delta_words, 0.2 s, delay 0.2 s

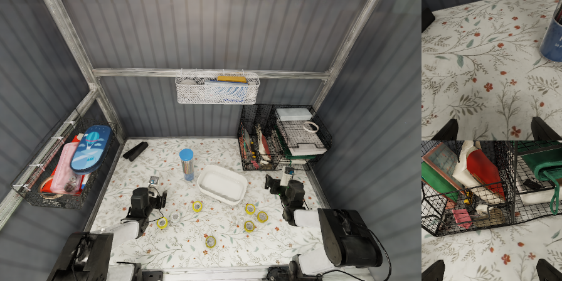R 345 777 454, 0 38 92, 99 15 -6, 90. L -246 805 394, 6 55 84, 98 12 -15, 73. Camera 871, 1 74 67, 100 -2 0

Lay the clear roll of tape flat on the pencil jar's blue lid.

L right 36 down 11 near 61 tipnear 9 cw 14 tipleft 1 close 1
